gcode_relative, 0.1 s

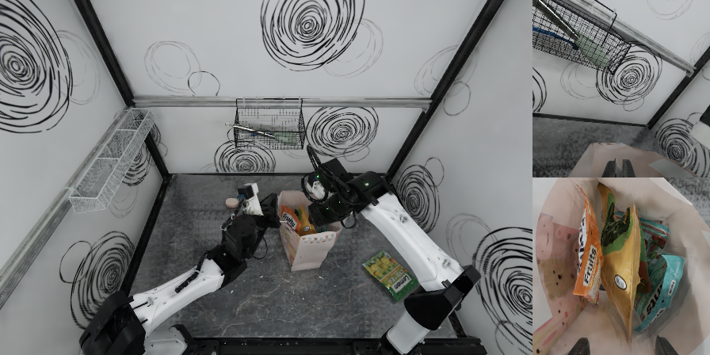R 316 -100 278, 28 20 -94, 39 -92 -8, 44. L 355 41 330, 91 -42 1, -37 -79 50, 5. Camera -75 64 892, 67 0 -74, 0 -100 1

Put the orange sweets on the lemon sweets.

T1 G91 G1 X0.1 Y1.3 Z-1.8 A0.2 B0.2 C0.1 S43.6
T2 G91 G1 X0.0 Y0.0 Z0.0 A0.0 B0.0 C0.0 S0.0
